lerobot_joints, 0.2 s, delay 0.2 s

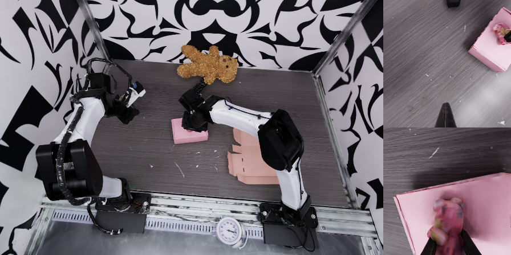R joints 51 124 97 -42 1 52, 323 80 60, 24 26 -93, 0 -96 -27, 28. L joints 11 79 59 -46 27 47, 319 293 148, 42 -37 -83, -65 -76 2, 0. Camera -120 46 840, 49 3 -87, 8 -100 1
{"right_j1.pos": 50.5, "right_j2.pos": 123.9, "right_j3.pos": 97.2, "right_j4.pos": -41.8, "right_j5.pos": 1.2, "right_j6.pos": 52.2, "right_grip.pos": 29, "left_j1.pos": 11.2, "left_j2.pos": 79.3, "left_j3.pos": 59.1, "left_j4.pos": -46.1, "left_j5.pos": 26.9, "left_j6.pos": 46.8, "left_grip.pos": 0}

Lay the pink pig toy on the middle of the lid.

{"right_j1.pos": 50.5, "right_j2.pos": 123.9, "right_j3.pos": 97.0, "right_j4.pos": -41.5, "right_j5.pos": 1.2, "right_j6.pos": 52.2, "right_grip.pos": 45, "left_j1.pos": 11.2, "left_j2.pos": 79.3, "left_j3.pos": 59.1, "left_j4.pos": -46.1, "left_j5.pos": 26.9, "left_j6.pos": 46.8, "left_grip.pos": 0}
